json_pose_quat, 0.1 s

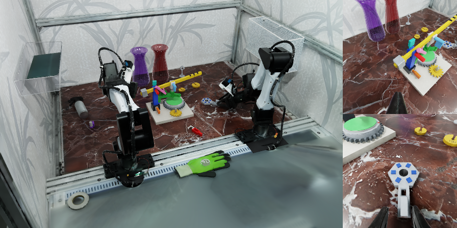R 272 -239 29, 60 63 -49, 73 -69 0, 32. L 249 219 218, 70 -54 -47, -61 -79 0, 0. Camera -805 397 861, 76 -26 -60, -32 -95 0
{"right": {"position": [0.272, -0.239, 0.029], "rotation": [0.202, -0.793, -0.341, -0.462], "gripper": 0.032}, "left": {"position": [0.249, 0.219, 0.218], "rotation": [0.165, 0.810, -0.278, 0.489], "gripper": 0.000}}

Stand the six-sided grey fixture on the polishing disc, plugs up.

{"right": {"position": [0.276, -0.241, 0.028], "rotation": [0.196, -0.795, -0.338, -0.463], "gripper": 0.029}, "left": {"rotation": [0.165, 0.811, -0.278, 0.488]}}
